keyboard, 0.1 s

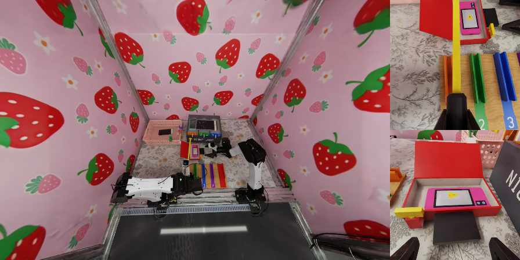R 101 859 468, -95 29 9, 8 -5 100, 81. L -53 758 237, 4 77 64, 100 -2 -5, 20. Camera 893, 0 77 63, 100 0 0

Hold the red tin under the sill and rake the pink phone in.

R> d1 L> x20
